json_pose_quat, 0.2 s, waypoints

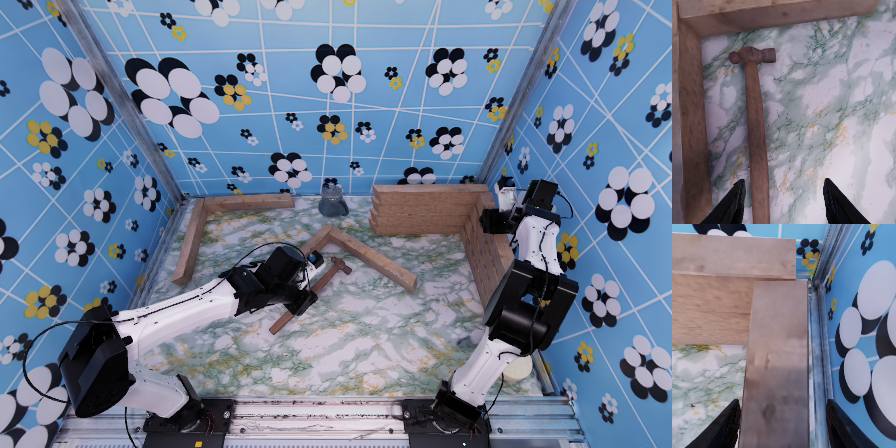R 465 -500 192, 68 -2 -73, 1 -100 4, 58. L 263 31 137, 39 -40 -83, -72 -69 0, 56. Camera -118 -59 882, 64 1 -77, 1 -100 -1
{"right": {"position": [0.465, -0.500, 0.192], "rotation": [0.014, 0.930, 0.012, 0.368], "gripper": 0.058}, "left": {"position": [0.263, 0.031, 0.137], "rotation": [0.114, 0.879, -0.377, 0.270], "gripper": 0.056}}

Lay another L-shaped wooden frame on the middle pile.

{"left": {"position": [0.258, 0.036, 0.131], "rotation": [0.109, 0.883, -0.375, 0.262]}}
